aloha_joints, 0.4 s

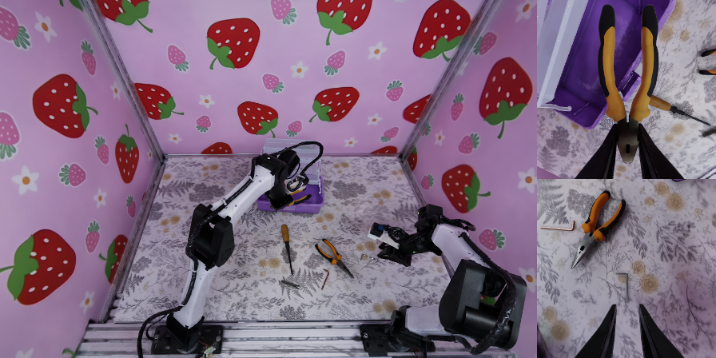R joints -20 80 47 -55 -28 -85, 236 -309 70, 20 42 -88, 90 -43 0, 29. L joints -35 127 123 -73 0 27, 393 28 129, 18 -11 -98, -87 -47 -11, 26. Camera -117 65 880, 64 0 -77, -1 -100 -1
[-0.615, 2.216, 2.151, -1.281, -0.007, 0.469, 0.28, -0.352, 1.398, 0.823, -0.955, -0.490, -1.478, 0.32]

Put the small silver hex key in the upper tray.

[-0.523, 2.275, 2.255, -1.206, 0.078, 0.908, 0.00, -0.352, 1.398, 0.823, -0.955, -0.490, -1.478, 0.31]
